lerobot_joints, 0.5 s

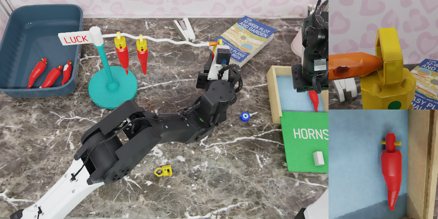R joints -7 112 88 -57 24 -3, 396 -413 86, 9 -40 -91, -10 -91 39, 35. L joints -55 147 99 50 -50 2, 473 -140 121, 100 -9 0, -9 -100 0, 26. Camera -2 3 716, 46 1 -89, 1 -100 0
{"right_j1.pos": -6.8, "right_j2.pos": 112.5, "right_j3.pos": 87.8, "right_j4.pos": -56.7, "right_j5.pos": 23.9, "right_j6.pos": -3.0, "right_grip.pos": 40, "left_j1.pos": -55.3, "left_j2.pos": 146.7, "left_j3.pos": 98.5, "left_j4.pos": 49.9, "left_j5.pos": -49.5, "left_j6.pos": 1.5, "left_grip.pos": 29}

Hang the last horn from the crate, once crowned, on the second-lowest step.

{"right_j1.pos": -6.8, "right_j2.pos": 112.5, "right_j3.pos": 87.8, "right_j4.pos": -56.7, "right_j5.pos": 23.9, "right_j6.pos": -3.0, "right_grip.pos": 40, "left_j1.pos": -54.2, "left_j2.pos": 143.9, "left_j3.pos": 92.2, "left_j4.pos": 53.8, "left_j5.pos": -46.3, "left_j6.pos": 1.1, "left_grip.pos": 0}
